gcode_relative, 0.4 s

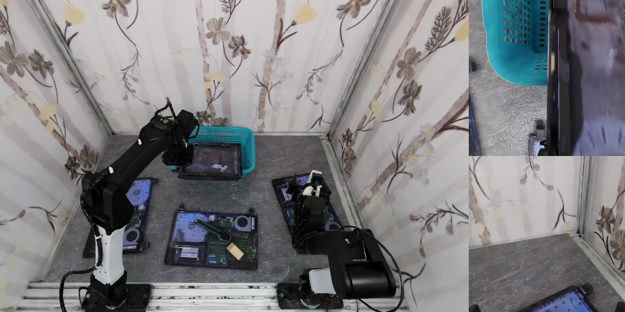R 349 -341 170, 97 -25 -7, -26 -97 -3, 95. L 406 127 192, 24 3 -97, -1 -100 -4, 2. Camera -131 -60 885, 64 -1 -77, 0 -100 1

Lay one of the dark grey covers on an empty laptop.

T2 G91 G1 X0.2 Y0.0 Z0.3 A0.1 B0.1 C0.0 S0.0
